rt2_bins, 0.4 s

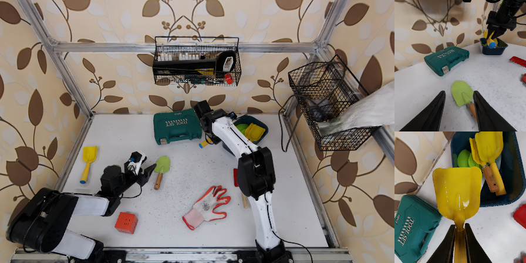R 485 -148 133, 47 -24 -85, -77 -59 -26, 17. L 345 146 119, 80 -55 -24, -58 -81 -7, 53. Camera -132 -63 889, 64 1 -76, 0 -100 -1

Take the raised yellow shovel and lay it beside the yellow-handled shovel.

0 116 152 129 123 128 127 255 136 54 130 132 113 84 109
